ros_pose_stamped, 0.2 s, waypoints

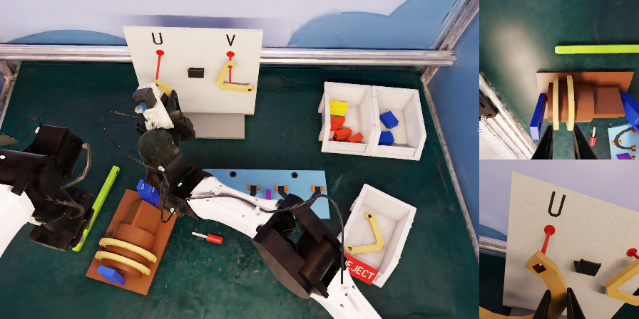R 506 111 195, 100 -2 0, -2 -96 27, 13. L 232 263 151, 0 0 -100, 96 -29 0, 21. Camera -2 -3 859, 48 -4 -88, -2 -100 3
right_pose: {position: {x: 0.5063, y: 0.1106, z: 0.1952}, orientation: {x: 0.701, y: 0.092, z: 0.699, w: 0.104}}
right_gripper: {position: 0.0133}
left_pose: {position: {x: 0.2317, y: 0.2627, z: 0.1514}, orientation: {x: 0.804, y: 0.594, z: -0.003, w: 0.001}}
left_gripper: {position: 0.0210}

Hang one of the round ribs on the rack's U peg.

right_pose: {position: {x: 0.5101, y: 0.1106, z: 0.1947}, orientation: {x: 0.701, y: 0.092, z: 0.699, w: 0.105}}
right_gripper: {position: 0.0000}
left_pose: {position: {x: 0.2318, y: 0.2627, z: 0.1514}, orientation: {x: 0.804, y: 0.594, z: -0.003, w: 0.001}}
left_gripper: {position: 0.0212}
